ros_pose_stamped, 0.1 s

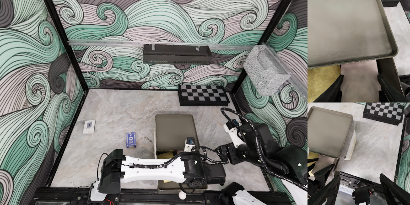R 143 -245 282, 54 18 -82, 32 -95 0, 86. L 127 -96 185, 62 -9 -78, -11 -99 3, 60. Camera -144 60 877, 66 -1 -75, 2 -100 2
right_pose: {position: {x: 0.1429, y: -0.2448, z: 0.2820}, orientation: {x: -0.942, y: -0.154, z: -0.294, w: 0.046}}
right_gripper: {position: 0.0855}
left_pose: {position: {x: 0.1266, y: -0.0958, z: 0.1852}, orientation: {x: 0.941, y: -0.047, z: 0.333, w: 0.030}}
left_gripper: {position: 0.0602}

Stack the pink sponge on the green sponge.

right_pose: {position: {x: 0.1430, y: -0.2448, z: 0.2821}, orientation: {x: -0.942, y: -0.154, z: -0.294, w: 0.046}}
right_gripper: {position: 0.0862}
left_pose: {position: {x: 0.0979, y: -0.0908, z: 0.1940}, orientation: {x: 0.940, y: -0.036, z: 0.338, w: 0.021}}
left_gripper: {position: 0.0500}
